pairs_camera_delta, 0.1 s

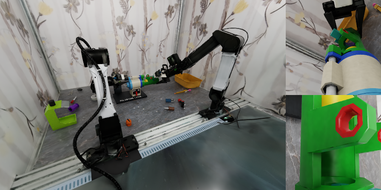R 107 -119 891, -74 33 59, -27 -94 19, 56. L -113 -108 783, 90 -20 39, 21 98 2, 34. Camera 430, 0 -88 -48

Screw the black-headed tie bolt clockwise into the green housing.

R: position x=-15 y=+0 z=-19 rotation rx=+0.4 ry=-5.4 rz=+0.2 grip=-41 | L: position x=-10 y=-1 z=+5 rotation rx=-31.0 ry=+6.7 rz=-14.4 grip=+2
